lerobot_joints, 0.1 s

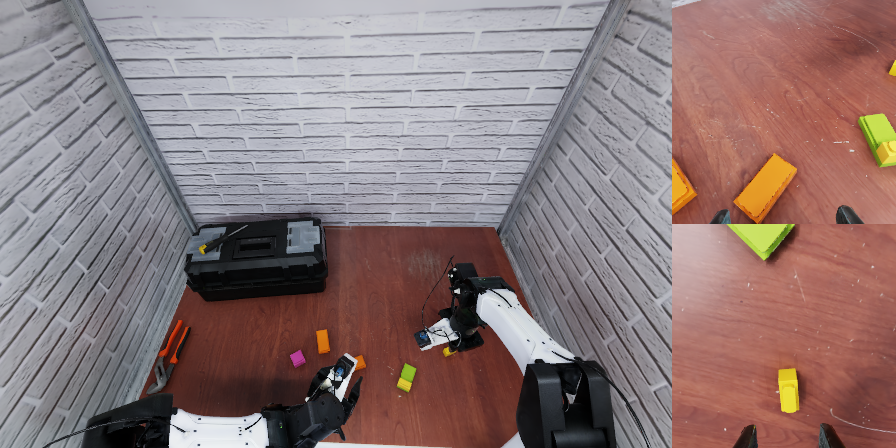R joints 5 95 71 -65 -5 -104, 291 -272 93, 0 8 -100, 95 30 2, 32. L joints -73 84 30 22 -37 -17, 202 -12 104, 77 -47 -44, -54 -84 -5, 52. Camera -53 -12 891, 69 4 -72, 3 -100 -3
{"right_j1.pos": 4.6, "right_j2.pos": 94.6, "right_j3.pos": 70.5, "right_j4.pos": -65.3, "right_j5.pos": -4.9, "right_j6.pos": -104.0, "right_grip.pos": 35, "left_j1.pos": -72.6, "left_j2.pos": 83.9, "left_j3.pos": 30.2, "left_j4.pos": 22.2, "left_j5.pos": -36.5, "left_j6.pos": -16.6, "left_grip.pos": 58}

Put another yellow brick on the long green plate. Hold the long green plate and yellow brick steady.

{"right_j1.pos": 3.3, "right_j2.pos": 97.8, "right_j3.pos": 69.8, "right_j4.pos": -62.4, "right_j5.pos": -0.3, "right_j6.pos": -111.4, "right_grip.pos": 36, "left_j1.pos": -78.1, "left_j2.pos": 94.7, "left_j3.pos": 37.6, "left_j4.pos": 27.0, "left_j5.pos": -45.8, "left_j6.pos": -21.2, "left_grip.pos": 58}
